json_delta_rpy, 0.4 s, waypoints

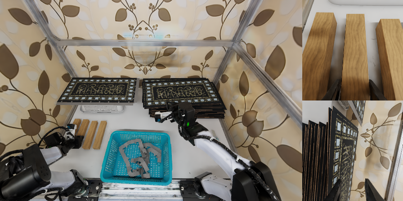R 380 -152 224, 87 35 -35, 33 13 94, 35. L 268 418 22, 71 0 -70, 0 -100 0, 39. Camera -56 -58 798, 64 1 -77, 1 -100 -1

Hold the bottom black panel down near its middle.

{"right": {"position": {"x": 0.1, "y": 14.7, "z": -1.4}, "rotation": {"roll": 0.5, "pitch": 0.4, "yaw": 0.2}, "grip": 0.37}, "left": {"position": {"x": 19.2, "y": -0.9, "z": 101.1}, "rotation": {"roll": -0.5, "pitch": 0.5, "yaw": -0.1}, "grip": 0.61}}
